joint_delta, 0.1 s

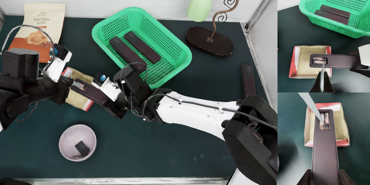R joints 48 107 64 -2 -8 -8, 304 75 80, 35 62 -70, 87 -50 0, 47. L joints -16 68 49 -26 11 8, 320 186 174, 62 -36 -70, -48 -88 3, 4. Camera -7 6 728, 47 -5 -88, -1 -100 5

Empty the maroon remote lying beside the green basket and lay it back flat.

R500500500500500500454 L501502474531511498496
